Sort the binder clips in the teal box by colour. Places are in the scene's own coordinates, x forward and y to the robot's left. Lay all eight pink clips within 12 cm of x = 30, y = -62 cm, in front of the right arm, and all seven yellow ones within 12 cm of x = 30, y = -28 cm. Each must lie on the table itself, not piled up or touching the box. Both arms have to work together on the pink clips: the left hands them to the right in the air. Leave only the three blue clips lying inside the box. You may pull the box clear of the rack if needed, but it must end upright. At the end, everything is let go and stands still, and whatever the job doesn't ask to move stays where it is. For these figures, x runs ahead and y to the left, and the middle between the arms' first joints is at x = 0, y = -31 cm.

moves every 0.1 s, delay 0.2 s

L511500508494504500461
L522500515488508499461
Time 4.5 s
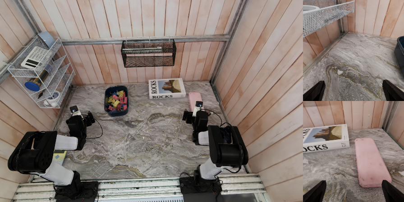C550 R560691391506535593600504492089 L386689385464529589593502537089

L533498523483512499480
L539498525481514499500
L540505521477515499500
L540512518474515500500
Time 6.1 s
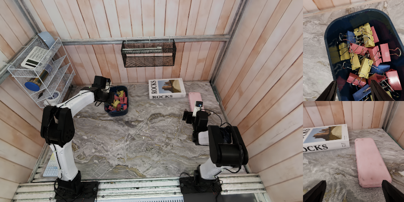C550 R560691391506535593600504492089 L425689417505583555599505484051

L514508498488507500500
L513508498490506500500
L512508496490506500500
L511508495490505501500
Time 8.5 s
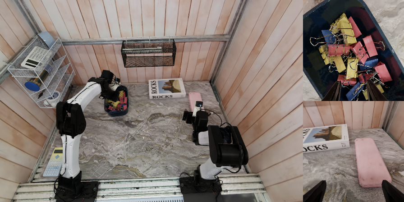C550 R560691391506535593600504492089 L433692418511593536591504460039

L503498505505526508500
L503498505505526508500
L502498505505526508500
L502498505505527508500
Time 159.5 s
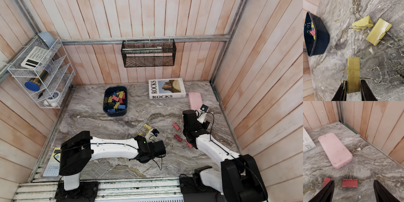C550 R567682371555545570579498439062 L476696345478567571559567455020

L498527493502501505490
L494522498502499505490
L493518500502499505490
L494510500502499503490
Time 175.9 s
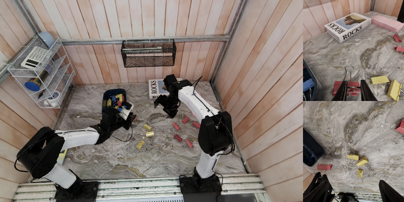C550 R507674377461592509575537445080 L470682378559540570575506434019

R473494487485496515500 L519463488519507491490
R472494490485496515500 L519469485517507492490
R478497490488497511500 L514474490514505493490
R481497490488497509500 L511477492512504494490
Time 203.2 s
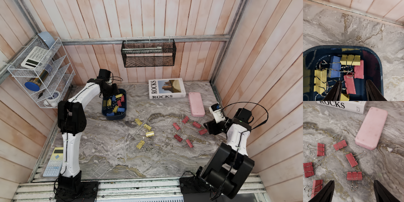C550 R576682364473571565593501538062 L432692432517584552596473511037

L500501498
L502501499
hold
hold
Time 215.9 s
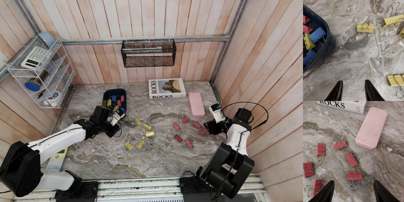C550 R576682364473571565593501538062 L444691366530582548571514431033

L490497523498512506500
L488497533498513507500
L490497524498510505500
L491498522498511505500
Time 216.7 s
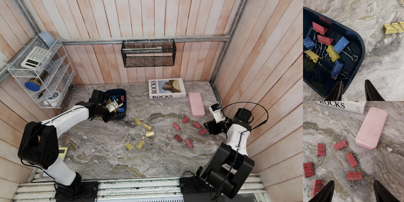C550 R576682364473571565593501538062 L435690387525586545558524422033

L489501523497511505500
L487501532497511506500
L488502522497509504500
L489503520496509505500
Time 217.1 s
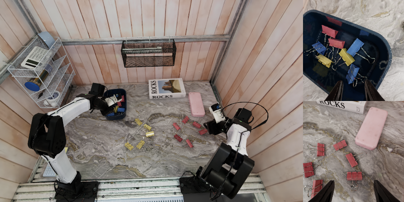C550 R576682364473571565593501538062 L431690398522587544551528419033

L489503522496510505500
L487502529496511506500
L487504520496509505500
L489505513495508504500
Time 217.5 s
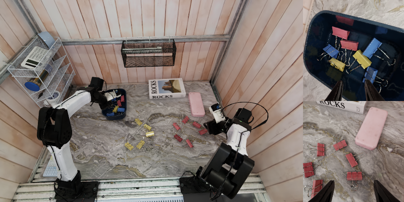C550 R576682364473571565593501538062 L426691409519588543544532416033

L492505509495507504500
L492503511495507503500
L491504509495506503500
L491504505495505503500
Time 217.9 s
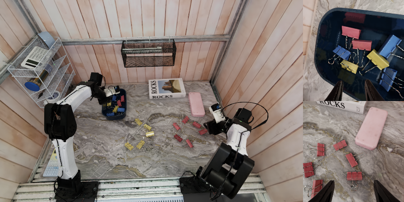C550 R576682364473571565593501538062 L423691417517589542537534413033

L493505502495504502500
L495505500495504502500
L495505501496503501500
L495504502496503501500
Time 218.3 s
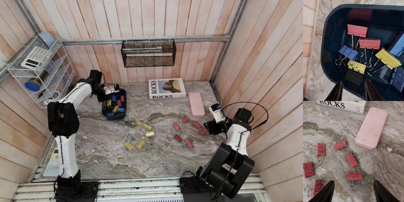C550 R576682364473571565593501538062 L421691421516590541533535412033

L494504502496502501500
L495504500496502501500
L497504496496502500500
L498504494496502500500
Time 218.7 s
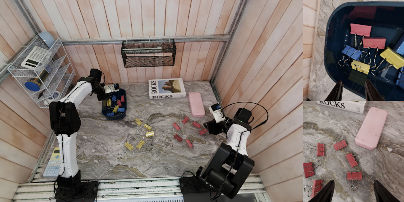C550 R576682364473571565593501538062 L420691424515590541531535412033

L498504495496501499500
L498504495496501499500
L498503495496501499500
L499503496496501499500
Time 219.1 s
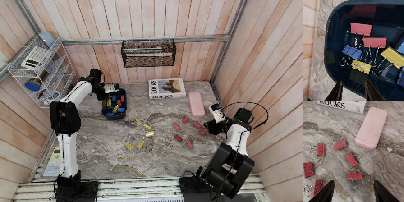C550 R576682364473571565593501538062 L419691424514590541530535411033

L501502497
L502501497
L503501498
L502500499
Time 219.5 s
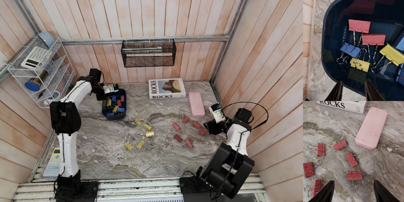C550 R576682364473571565593501538062 L418692423514592538529532410033

hold
hold
hold
hold
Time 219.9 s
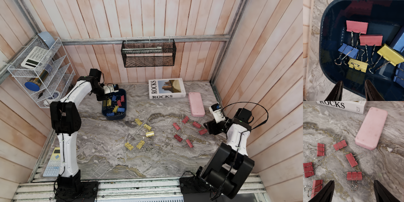C550 R576682364473571565593501538062 L419692423516592537529531410033

L502506503501504504505
L504512504502508508505
L505517506502511512500
L505520508503513514500
L505519509503510511500
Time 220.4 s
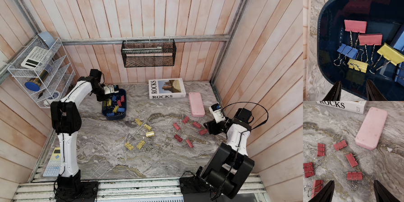C550 R576682364473571565593501538062 L419694423515592536525532409037

L503515510503506508500
L499507509504502505500
L498501508504501504500
L499498507504500503500
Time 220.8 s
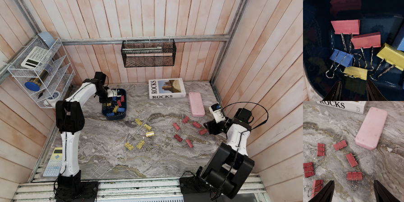C550 R576682364473571565593501538062 L420701424511593534513533406037

L499499505503500502500
L499499504502500502500
L500499503
L500504503
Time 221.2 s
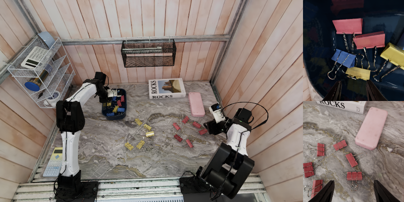C550 R576682364473571565593501538062 L420701425510593536513535407037

L501507503
L502508502
L502511502
L502514501
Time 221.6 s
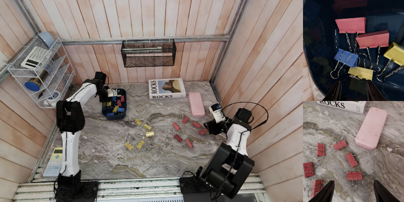C550 R576682364473571565593501538062 L420701426509592538512537408037

L502514501
L502513502
L502511503
L502508503
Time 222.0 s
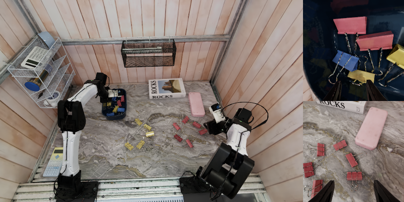C550 R576682364473571565593501538062 L420703427508592537512536408037

L502504502
L502500503
L502498503
L502498502
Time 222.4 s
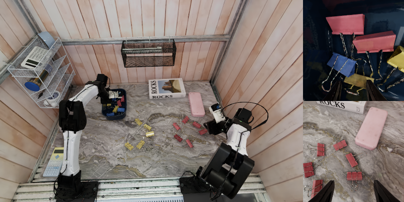C550 R576682364473571565593501538062 L420706427508593536512535407037

L502498502
L502499502
hold
hold
hold
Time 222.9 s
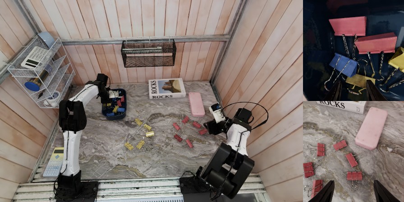C550 R576682364473571565593501538062 L421706427508593537512536407037

hold
L500500500500500500471
L500499500500500500472
L500499500500500500486
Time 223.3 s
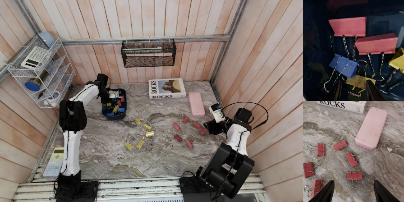C550 R576682364473571565593501538062 L421706427508593537512536407030

L497501499500499501490
L497500499500499500490
L498500499500500500490
L498490495
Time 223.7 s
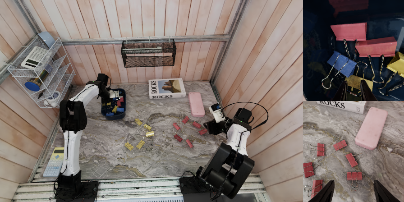C550 R576682364473571565593501538062 L421706428508592537511536408019

L498479490
L497461486
L497443482
L498426482
L498415484503500499490
L498433488
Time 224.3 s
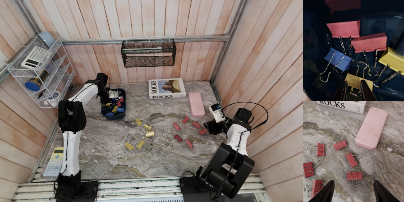C550 R576682364473571565593501538062 L421702424508594534511533406019

L498458487
L498481486
L498489488
L499488492
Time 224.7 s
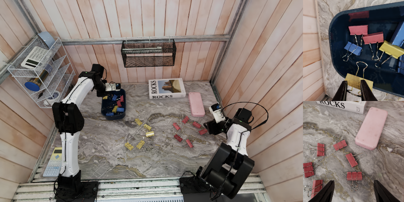C550 R576682364473571565593501538062 L421685424508592538511537408019

L499487494
L499487496
L500487498
L500489499
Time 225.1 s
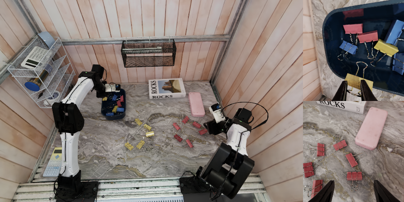C550 R576682364473571565593501538062 L420685422508593535511534407019

L500495499
hold
L500503500
L500503500
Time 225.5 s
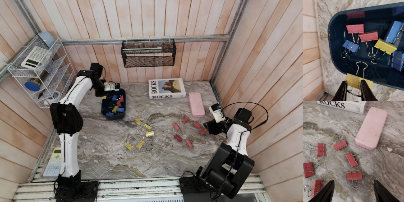C550 R576682364473571565593501538062 L420682421508592537511536408019

L501503500
L501503500
L501503500
L501503500
L501503500
L500502500
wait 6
L509502488500504501490
L518503476500508501490
L518500476500508501490
L526487479505511500490
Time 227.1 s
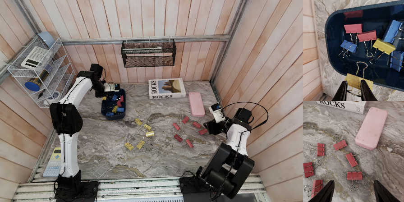C550 R576682364473571565593501538062 L420685419508594534510533406019

L529483481508513500490
L530487474506514500490
L531489472505514500490
L530490472504514500490
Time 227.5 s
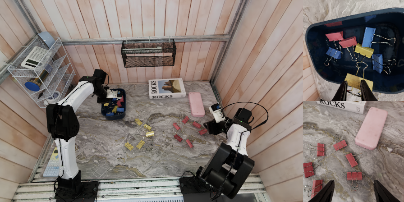C550 R576682364473571565593501538062 L427686408510594531500531405019

L529492469503514500490
L521491481503510500490
L522490480504510500490
L524489478504510500490
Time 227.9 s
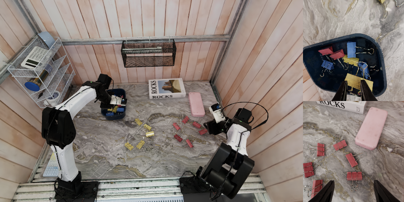C550 R576682364473571565593501538062 L436685398514594530486531406019

L526490469503512501490
L531489468503513500490
L531491470504513500490
L529494472504512500490
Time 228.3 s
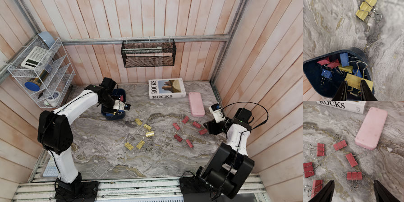C550 R576682364473571565593501538062 L443684389517594528475532409019

L528501472504512500490
L527506472504511500490
L526509473503511500490
L527511475504511500490
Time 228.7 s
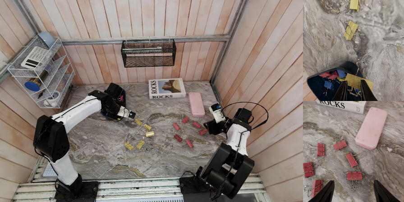C550 R576682364473571565593501538062 L453685378521594527462533413019

L527513476504511499490
L526514477505511499490
L522519480504509499490
L520523483504507499490
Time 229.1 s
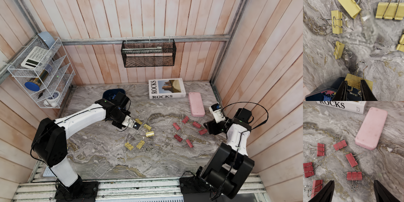C550 R576682364473571565593501538062 L461691367523595523451532419019

L515521488503505499490
L509522493503503500490
L505524497502501501490
L502523498
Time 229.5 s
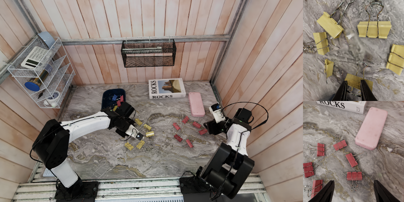C550 R576682364473571565593501538062 L465699360525595521444531423019

L501521498500500502490
L501515500
L502510502
L501507502
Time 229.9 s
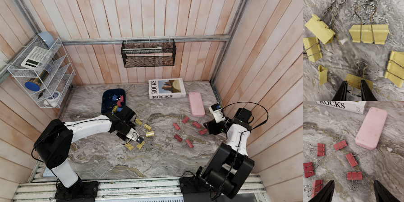C550 R576682364473571565593501538062 L466705358525595520443532424019

L501507501
L500507500500499503515
L500507500500499503515
L497488499500499502512
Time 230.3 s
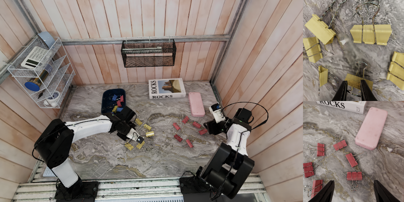C550 R576682364473571565593501538062 L466705358525594521443532424021

L494468499
L483455513500496501500
L473446528500492501500
L465456536500491502500
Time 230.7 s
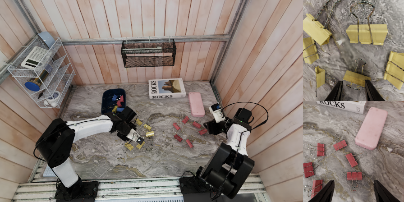C550 R576682364473571565593501538062 L465704358523595520442530424033

L462471532498492503500
L465483524496494504500
L477493512496497504500
L479497514496497503500
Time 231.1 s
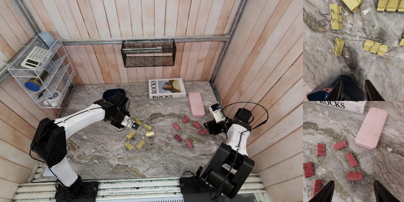C550 R576682364473571565593501538062 L456690371521594526452533419033

L476498519496496503500
L472496528497494503500
L478496522498495502500
L478498520498495502500
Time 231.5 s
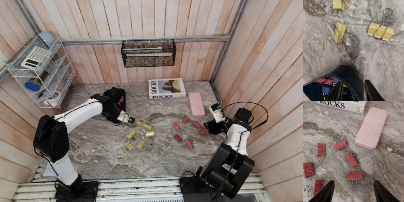C550 R576682364473571565593501538062 L449690378517596524456529415033

L476500521497495502500
L472501529497493503500
L477501522498494502500
L477501520498495503500
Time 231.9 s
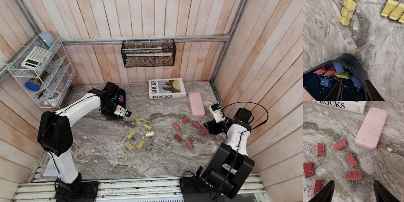C550 R576682364473571565593501538062 L442689387514596525462528412033

L476502521498495503500
L474501528498494503500
L476502522498494502500
L478502516497495502500
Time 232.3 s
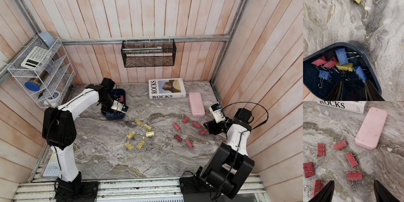C550 R576682364473571565593501538062 L436690395511596525468527409033

L483502511497497502500
L485501512498497502500
L486501510498497502500
L486501508497497502500
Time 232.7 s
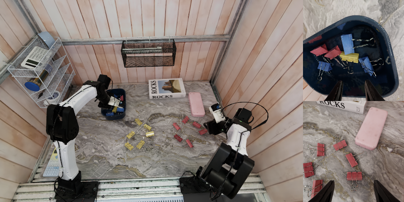C550 R576682364473571565593501538062 L429692402508596525474527407033

L487500507498498502500
L489500505498498502500
L489501503498498502500
L490501504498498501500
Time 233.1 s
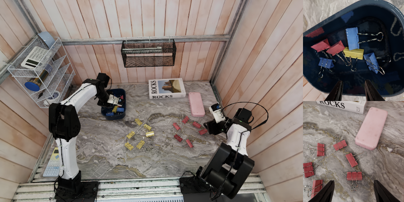C550 R576682364473571565593501538062 L426692406507596525476526407033

L489501505498498501500
L491500503
L494500501
L495499498
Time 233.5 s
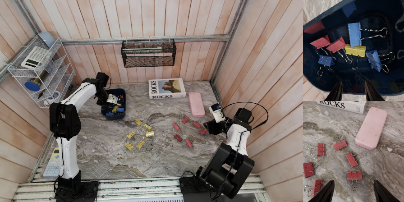C550 R576682364473571565593501538062 L425692408506597525477526406033

L496499498
L496499498
L496499498
L496500499
